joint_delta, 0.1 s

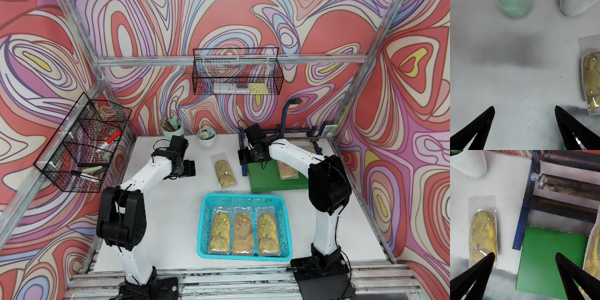R joints 23 111 88 -39 7 15, 448 -140 122, 49 6 -87, 9 -100 -2, 92. L joints -20 104 81 -43 -10 -17, 415 184 119, 43 3 -90, 1 -100 -2, 92. Camera -142 52 880, 65 -8 -75, -13 -99 -1

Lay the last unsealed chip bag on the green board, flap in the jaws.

R545561541501528539501 L514474485491534541501
